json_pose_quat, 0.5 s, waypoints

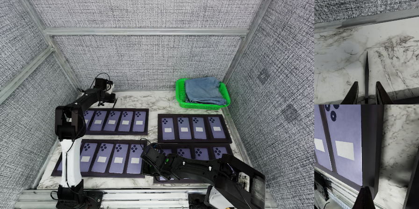R 133 13 47, 7 53 -84, -1 -84 -54, 0. L 607 288 66, 58 -7 -81, -14 -99 -1, 28. Camera -47 -58 800, 64 2 -77, 3 -100 0
{"right": {"position": [0.133, 0.013, 0.047], "rotation": [0.279, -0.960, 0.014, -0.034], "gripper": 0.000}, "left": {"position": [0.607, 0.288, 0.066], "rotation": [0.016, 0.950, -0.069, 0.304], "gripper": 0.028}}

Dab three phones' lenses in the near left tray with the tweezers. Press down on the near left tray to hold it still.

{"right": {"rotation": [0.279, -0.960, 0.014, -0.035]}, "left": {"position": [0.613, 0.288, 0.022], "rotation": [0.016, 0.951, -0.069, 0.299]}}
